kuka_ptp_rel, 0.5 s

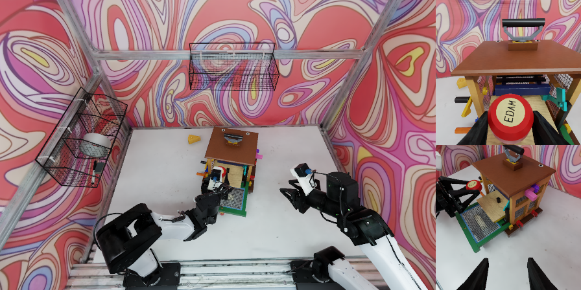R joints 19 39 46 -40 -17 -10, 218 -177 259, 66 55 -51, 63 -78 -2, 43. L joints -55 89 27 55 -40 -3, 315 53 186, 97 -22 -9, -23 -97 -1, 45. Camera -119 63 905, 63 -1 -77, -2 -100 -1

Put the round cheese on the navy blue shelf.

R: GRIP(43.0)
L: PTP_REL {A1 2.92, A2 5.17, A3 3.88, A4 1.50, A5 2.83, A6 0.37}
L: GRIP(0.0)
